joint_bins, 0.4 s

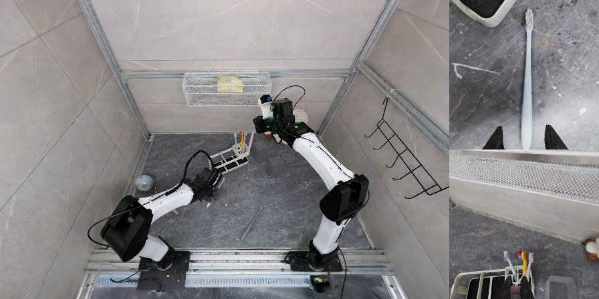R joints 23 105 106 -29 -6 5, 498 -81 335, 77 43 -47, 42 -90 -13, 9. L joints -35 83 45 -27 -6 -8, 275 129 70, 40 -17 -90, -44 -90 -2, 33. Camera -135 56 877, 65 1 -76, 0 -100 -1

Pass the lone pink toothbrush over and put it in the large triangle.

128 130 118 141 127 128 0 128 127 128 129 127 127 92
